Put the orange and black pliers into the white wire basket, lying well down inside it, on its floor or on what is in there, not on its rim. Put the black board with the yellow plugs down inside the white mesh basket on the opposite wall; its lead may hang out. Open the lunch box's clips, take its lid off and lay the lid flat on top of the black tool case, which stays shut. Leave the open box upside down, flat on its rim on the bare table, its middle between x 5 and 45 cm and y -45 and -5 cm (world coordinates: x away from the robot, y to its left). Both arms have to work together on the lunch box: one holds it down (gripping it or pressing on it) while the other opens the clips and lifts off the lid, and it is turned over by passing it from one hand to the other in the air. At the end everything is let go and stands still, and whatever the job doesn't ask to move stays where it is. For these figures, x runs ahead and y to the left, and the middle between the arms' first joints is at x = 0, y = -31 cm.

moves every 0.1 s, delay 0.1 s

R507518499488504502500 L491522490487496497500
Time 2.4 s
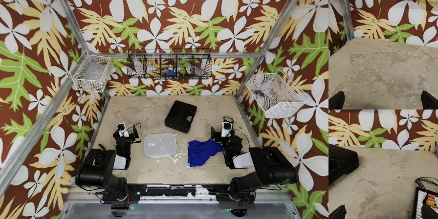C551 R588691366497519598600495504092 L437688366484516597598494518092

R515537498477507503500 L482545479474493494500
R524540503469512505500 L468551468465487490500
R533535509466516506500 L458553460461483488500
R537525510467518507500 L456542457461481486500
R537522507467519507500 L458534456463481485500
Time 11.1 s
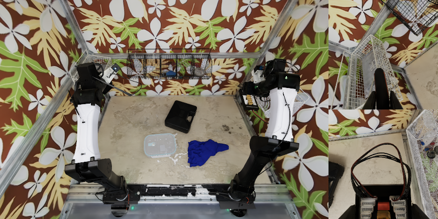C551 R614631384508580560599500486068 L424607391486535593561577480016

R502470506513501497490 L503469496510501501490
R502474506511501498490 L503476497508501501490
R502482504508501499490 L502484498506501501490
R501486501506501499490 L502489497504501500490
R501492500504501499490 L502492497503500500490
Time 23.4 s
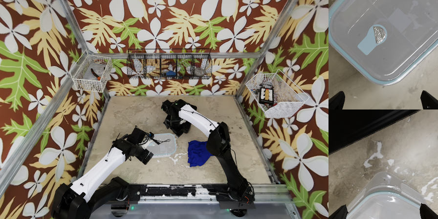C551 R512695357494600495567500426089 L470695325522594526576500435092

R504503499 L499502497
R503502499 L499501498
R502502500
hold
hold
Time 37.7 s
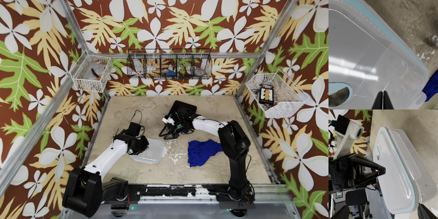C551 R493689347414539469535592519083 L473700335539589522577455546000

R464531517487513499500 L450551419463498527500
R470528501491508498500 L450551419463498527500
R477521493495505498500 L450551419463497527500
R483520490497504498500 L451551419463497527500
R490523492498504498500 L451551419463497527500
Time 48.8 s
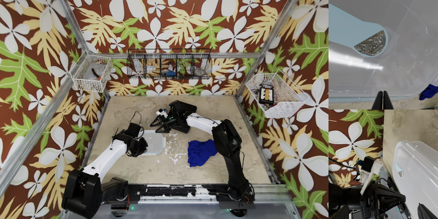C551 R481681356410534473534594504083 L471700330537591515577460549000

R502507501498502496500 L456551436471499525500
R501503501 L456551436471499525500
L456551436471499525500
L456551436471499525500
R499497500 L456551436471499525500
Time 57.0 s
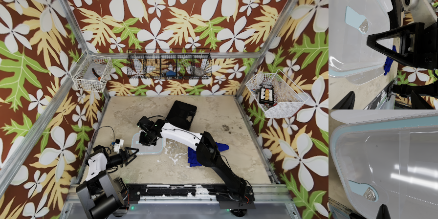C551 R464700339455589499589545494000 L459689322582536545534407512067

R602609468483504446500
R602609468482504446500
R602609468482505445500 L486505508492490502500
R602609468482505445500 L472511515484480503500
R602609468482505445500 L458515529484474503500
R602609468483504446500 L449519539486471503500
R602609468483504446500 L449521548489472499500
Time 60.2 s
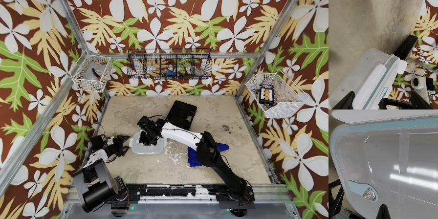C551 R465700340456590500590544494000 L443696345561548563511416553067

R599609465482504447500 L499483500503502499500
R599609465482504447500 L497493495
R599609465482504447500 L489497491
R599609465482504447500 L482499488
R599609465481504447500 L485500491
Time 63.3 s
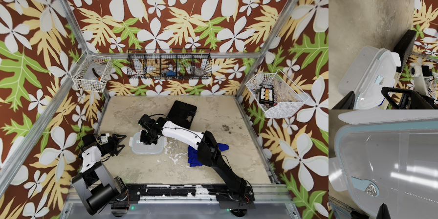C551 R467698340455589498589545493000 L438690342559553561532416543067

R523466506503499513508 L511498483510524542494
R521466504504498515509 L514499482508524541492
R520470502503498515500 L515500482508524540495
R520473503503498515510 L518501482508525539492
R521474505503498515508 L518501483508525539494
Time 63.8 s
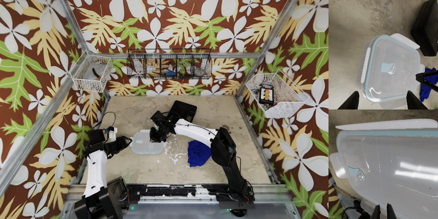C551 R477693342446584497584553493011 L445687337547570554575436517057

R523475504504498515511 L521502483509526538491
R524474503504498516507 L523502484511526536494
R525475503505498517510 L526503484513527534491
R526475503505498517507 L527506485513527533493
R526478503506498517511 L529511484513527532491
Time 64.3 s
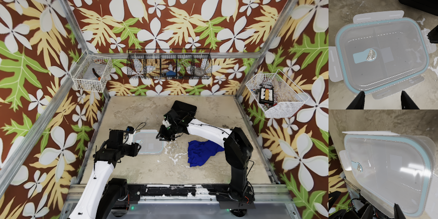C551 R490689344434575498575566492029 L461685329536580549592478468041

R526480502506498517508 L528514484514527532494
R524484501507498518511 L526516486516527532491
R522486500507498518507 L525517489518527531494
R517489501508498518509 L521519494520525532493
R513490501509497518505 L519519497522525533495
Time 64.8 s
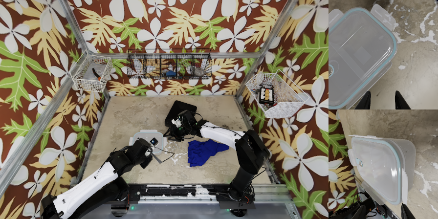C551 R502689346423563501563577492045 L479689319529584546567517427028

R507493501509497519500 L514519503525522534500
R503495501509497519500 L510518508527521534500
R498499499508497518500 L502519512527518534500
R495503499507497517500 L498517515527516534500
R496513495502497511500 L494517512521512528500
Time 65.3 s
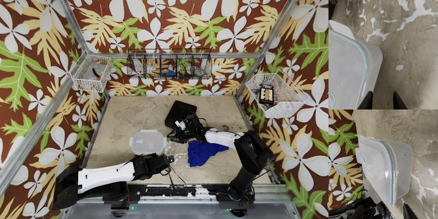C551 R505692346413549503549587498049 L486699317511580559522555420024

R500522492498498506500 L492517508515509523500
R502514493498499503500 L491509506510505514500
R502505495499500503500 L493503505508502508500
R501499498 L493500504506501504500
R502499497 L493500502505501504500
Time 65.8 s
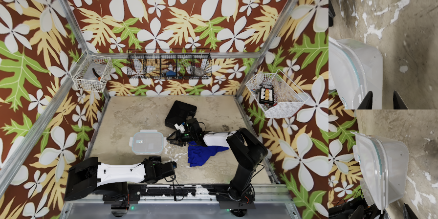C551 R504698345410544502544590498049 L486704318501574567502567426024

R503501496 L492501501504501504500
R503502496 L492502501503500504500
R503502497 L493501501502500503500
R501500498 L496500501
L497500500
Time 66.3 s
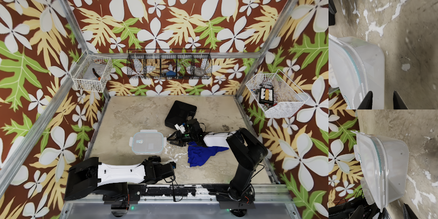C551 R505698344410543501543590497049 L485704319499572570499570428024

hold
hold
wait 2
R496501500 L499504504
R491502500 L499509509
R486505500500500500494 L500509513
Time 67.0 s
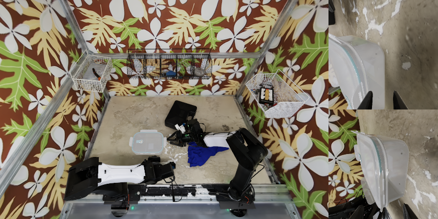C551 R505698344409542502542591497049 L484705319499571570498570429024

R482508501500500499494 L503506515
R479510502500501499493 L506503511
R478507506 L507503507
R483503509503503500500 L506504503498502498500
R488500510503503500500 L505505501
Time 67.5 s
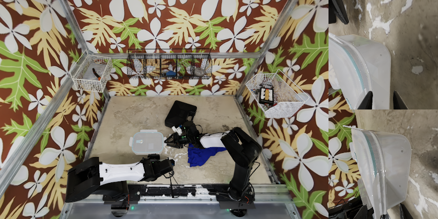C551 R500701342409542499542590496040 L483705323498570571498571430024

R492499509503503500500 L504505501
R494499509503502500500 L504504500
R494500508502502499460 L503504500
R494500507502502499460 L503503500
R495500507502502499482 L502503500
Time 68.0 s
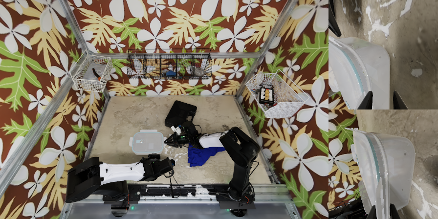C551 R498701343409542501542591496011 L484706324499571571498571429024

R496502504 L501502500
R498502503
R499501503
R500495502493500499496
R500490502486500498496
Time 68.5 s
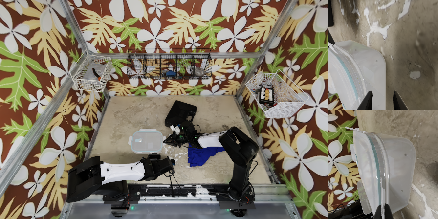C551 R497701344409542502542591497005 L485707323500572570498570428024

R501488501482500497496 L499500501
R502488497480499497496 L499500501
R505494493484498498496 L500496500
R506497491488498499496 L500491499
R506500491492497499496 L500486501
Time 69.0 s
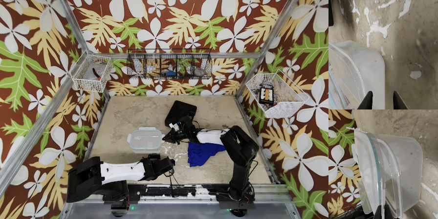C551 R495697347411545498545588484005 L484707324500572570498570428024

R505498492494497500496 L501480503
R504497493495497501496 L504482510
R504496494496497501496 L504489515
R503496494497498501496 L503496514
R502497494 L506498510
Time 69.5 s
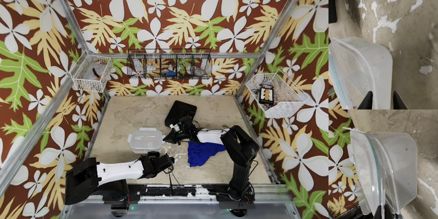C551 R496698346411545495545587480005 L483704326498572569498569428024

R501497495 L508498506
R501498496 L507498503
R501498497 L505498502501501499477
R501499498 L504498502501501499477
L503501499499501499491
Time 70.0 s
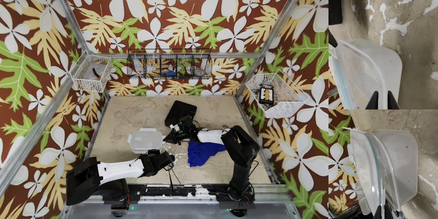C551 R497697345411545493545587479005 L484703329498570571499571430010

L504501498498501499492
L503501498498501499492
R501494500504500499496 L503500499
R500488500507500498496 L503500499
R500480500512500496496 L503501499
R500474501516499495496
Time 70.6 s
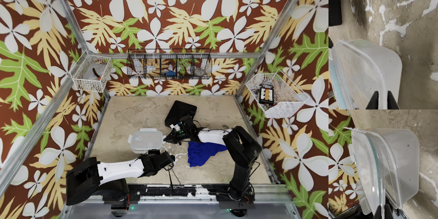C551 R497696344411546493546586479005 L484703329499570571498571430010

R498474501517499495496
R497476502516498495496 L498501500
R498486502512499496496 L497501500
R499493503508499496496 L496501500
R499497503505499497496 L496501500
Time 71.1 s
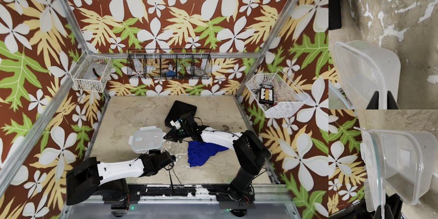C551 R497687344414550500550586493005 L486703328502572570498570428009

R499497504504499498496 L495501500
R498496504504500499496 L495501500
R498497503504500499496 L495501500
R498497503503500500496 L495501500
R498496503 L496501500
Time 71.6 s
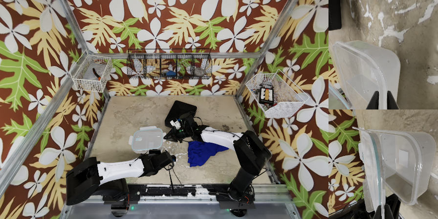C551 R498687344415552501552585495005 L486703328502572570498570428009

R498496503 L496501500
R498496503 L497500500
R499497503 L497500500
R499497503 L497500500
R500498503 L497500500
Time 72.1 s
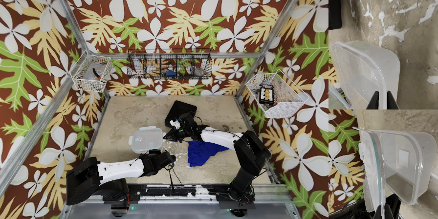C551 R497687344415552501552585496005 L486703328502572570499570428009

R500498503 L497500500
R500498503 L497500500
R499498503 L497500500
R500498502 L498500500
L498500500
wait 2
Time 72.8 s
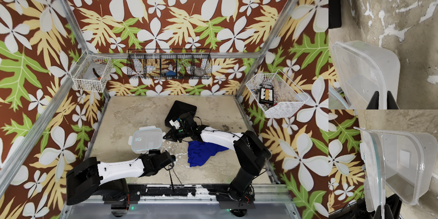C551 R497687344414552501552586497005 L485703328501572570500570428009

R498495501
R497491501500500499496
R492479501
R489470500500501497496
R486460499499501496496
R485456497498501495496
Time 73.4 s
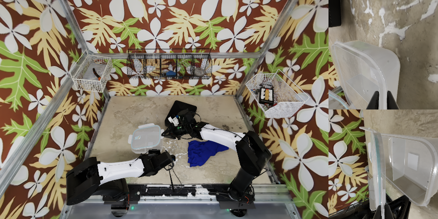C551 R494679346414551503551586499005 L485703328500571570500570429009

R486455495496500494496
R489459496494500493496 L502500500
R496463501493500492496 L502500500
R499468507491500492496 L502500500
R506481515490501491496 L502500500
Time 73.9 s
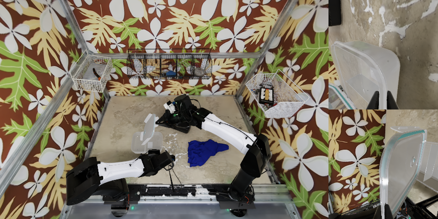C551 R487649349413549507549587505005 L484703328499571570500570429009

R511490520489502490496 L502500500
R523502529489506491496 L503500500
R529508534490509492496 L502500500
R535518538490513493496 L502500500
R537522543491515495496
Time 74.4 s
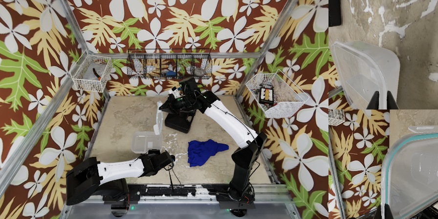C551 R494635360415551514552586498005 L484703328499571570499570429009

R538524547491518496496
R538522550492519497496
R538521551493520498496
R536519553494520498496
R536517556495520499496
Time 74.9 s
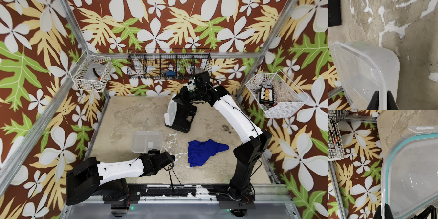C551 R510636376422554531551584483005 L484703328500571570499570429009

R536515557496520500496
R534516552496519500496
R531516548496517500496
R520515537496513500496
R513515529497509500496
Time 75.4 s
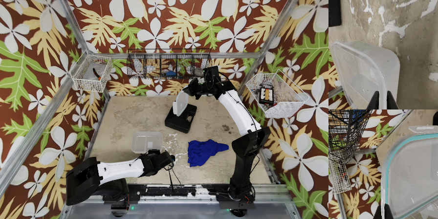C551 R528636397434555551545584468005 L484703328500571570499570429009

R505517517496505500496
R501517512496502500496
R498517510496501500496
R498517509496501500496
R498518508496501500496
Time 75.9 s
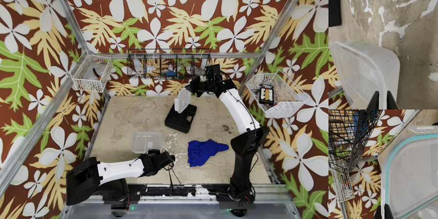C551 R530635401436554555542584466005 L484703328500571570498570429009

R498519508496500500496
R498517507496500499496
R499513505
R500505502
R501497499
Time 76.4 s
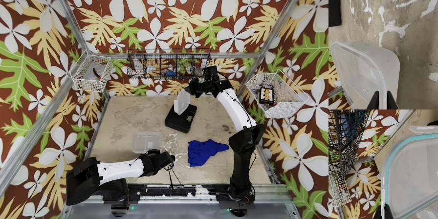C551 R530641403437557553543582462005 L484703328500571570498570429009

R501495498
R501495498
R500498498
R501498498
R500498498
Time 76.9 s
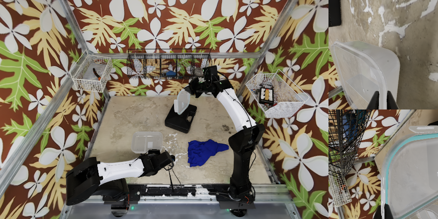C551 R530641403437557553543582462005 L484703328500571570498570429009

R500498498
hold
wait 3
R504503496 L501499500
R507507494 L501498500
R515515487 L501490500
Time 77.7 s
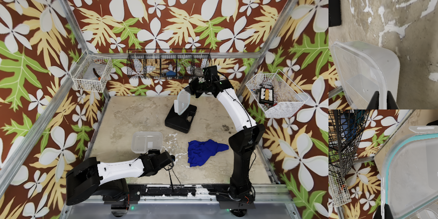C551 R530642402437558552543581461005 L484703328500571570498570429009

R520514483502500500496 L501481500
R524511479504499501496 L498473499499496498493
R524508479506498502496 L495465500499492495493
R525515478505497502496 L492458504498482487493
R527522478504497501496 L488456506496474481493
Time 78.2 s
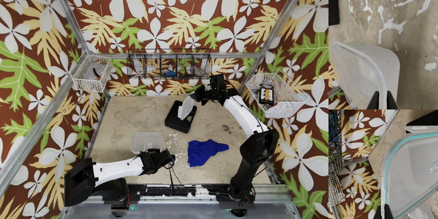C551 R540648394438558553542581459005 L484699327498576565500565424009

R529534477504498501496 L487455508495470476493
R530543475503498501496 L488455508495469474493
R527557479502499501496 L491455508495470473493
R524571484499499500496 L494455508494471472493
R516586491497500500496 L496457508494472470493
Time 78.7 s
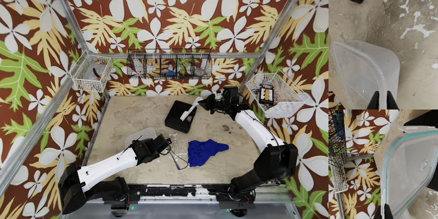C551 R550651384432546557536589472005 L480684331498583556544551426009

R512602494493501498496 L497459507494473469493
R500500500500500500496 L500500500500500500493
R500500500500500500496 L500500500500500500493
R497467504505499501496 L500503500501502503493
R499476502506500501496 L499493506503498499493
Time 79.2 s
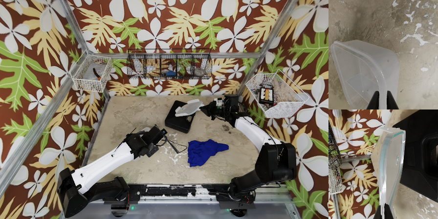C551 R554660383432544559534590472005 L479679331503588548563536431009

R498496497 L500490507505498498493
R498501497 L502489507506498498493
R499501498 L501489507506498498493
R499501498 L501489508506498498493
R502503494498499500496 L501484508503493494493
R505506491497499500496 L502479508500488490493
